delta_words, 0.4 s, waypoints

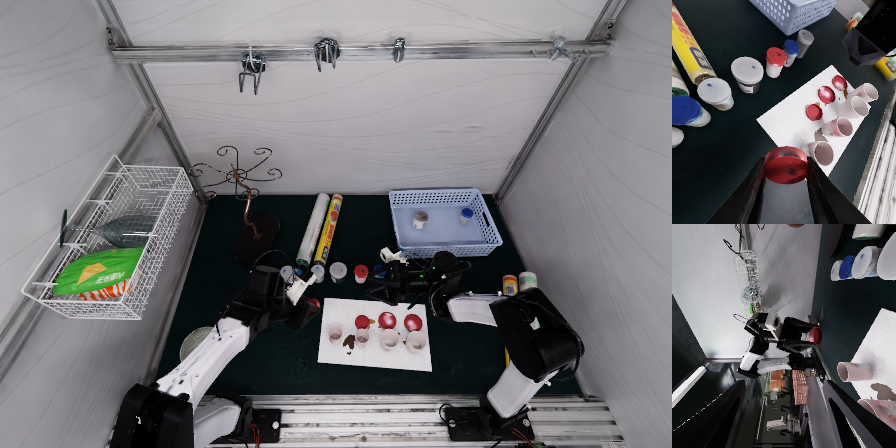R 86 723 370, -100 0 -6, 0 100 -2, 79. L -73 794 344, 65 67 35, 66 -27 -70, 42. Camera 905, -1 78 62, 100 1 0

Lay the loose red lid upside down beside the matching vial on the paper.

R down 2 away 3 cw 1 open 1 L right 85 up 69 away 16 tipaway 26 cw 18 tipright 25 close 11
